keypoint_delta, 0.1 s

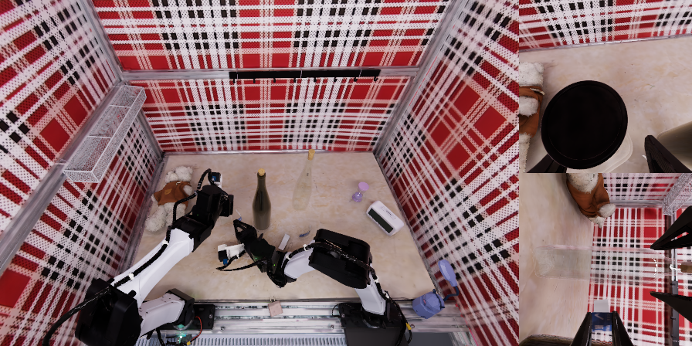R -91 777 395, -57 12 81, -8 -99 9, 19. L -150 699 470, 7 54 84, 100 3 -9, 70. Camera 898, -1 77 64, 100 1 0

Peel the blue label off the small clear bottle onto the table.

R501500476515550483506563495 L498473488502476516492478512
